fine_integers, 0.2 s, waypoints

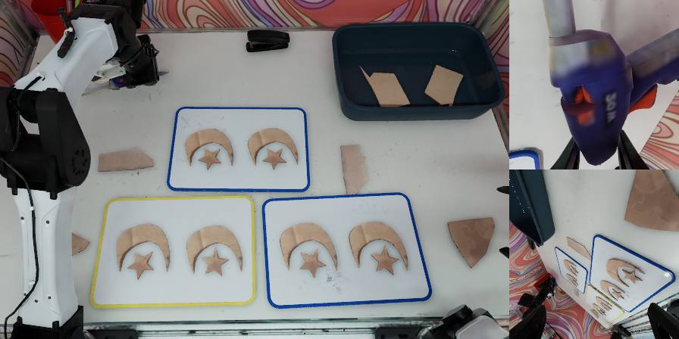R 168 -379 176, 50 40 -77, -80 -13 -59, 95. L 564 236 54, 35 -2 -94, 92 17 34, 34. Camera -11 -3 718, 45 0 -89, -1 -100 -1
16808,-37925,17593,-19509,14922,-2204,9511,56393,23607,5445,18298,21705,3092,3449

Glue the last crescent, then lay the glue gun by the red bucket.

16716,-37946,17620,-19546,14907,-2185,9615,56594,23805,5045,18252,21679,2993,0
